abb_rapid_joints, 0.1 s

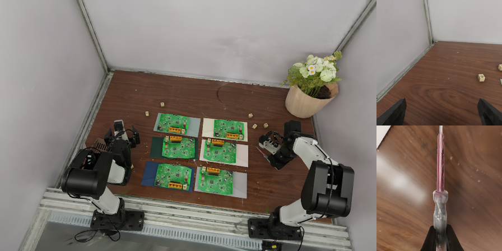R joints -8 89 52 -45 -1 -47, 266 -336 33, 7 2 -100, 64 -77 3, 13. L joints -4 91 11 70 -20 1, 357 343 101, 94 29 -18, 28 -96 -7, 91. Camera -149 36 959, 54 2 -84, 5 -100 2
T_ROB_R: MoveAbsJ [-8.1,89.2,51.9,-45.3,-1.1,-47.3], vmax, fine, tool0;
T_ROB_R: g_MoveTo 12.6;
T_ROB_L: MoveAbsJ [-4.1,91.4,10.5,70.3,-20.1,0.9], vmax, fine, tool0;
T_ROB_L: g_MoveTo 91.4;

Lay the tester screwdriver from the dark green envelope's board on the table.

T_ROB_R: MoveAbsJ [-8.7,91.3,50.9,-43.8,-2.5,-48.2], vmax, fine, tool0;
T_ROB_R: g_MoveTo 5.9;
